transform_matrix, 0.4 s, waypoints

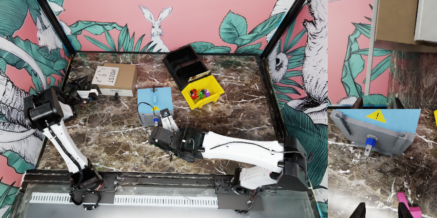R 170 -11 157, 55 18 -81, 38 -93 5, 35. L 488 417 73, 90 -43 -9, -14 -8 -99, 35. Camera -97 6 875, 47 1 -88, 2 -100 0
right matrix: 0.743 0.376 0.554 0.170 0.335 -0.925 0.179 -0.011 0.580 0.052 -0.813 0.157; gripper: 0.035
left matrix: -0.416 -0.137 0.899 0.488 -0.899 -0.085 -0.429 0.417 0.135 -0.987 -0.088 0.073; gripper: 0.035

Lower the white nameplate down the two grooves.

right matrix: 0.743 0.376 0.554 0.170 0.334 -0.925 0.180 -0.011 0.580 0.051 -0.813 0.157; gripper: 0.036
left matrix: -0.501 -0.002 0.865 0.494 -0.865 -0.001 -0.501 0.409 0.002 -1.000 -0.002 0.088; gripper: 0.036
